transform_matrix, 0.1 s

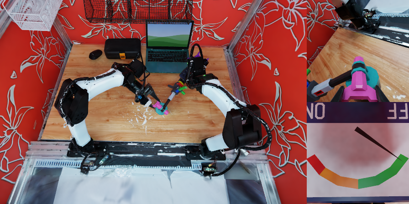R 384 -206 144, 67 10 -74, -45 -74 -50, 33. L 206 -39 158, -43 -75 -50, -55 66 -52, 42. Camera -154 -33 869, 46 0 -89, 2 -100 1
right matrix: 0.594 -0.452 0.666 0.384 -0.670 -0.736 0.098 -0.206 0.445 -0.504 -0.740 0.144; gripper: 0.033
left matrix: -0.716 -0.549 -0.430 0.206 -0.051 0.656 -0.753 -0.039 0.696 -0.518 -0.497 0.158; gripper: 0.042

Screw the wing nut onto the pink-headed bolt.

right matrix: 0.596 -0.452 0.663 0.383 -0.669 -0.737 0.099 -0.205 0.444 -0.503 -0.742 0.144; gripper: 0.021
left gripper: 0.060
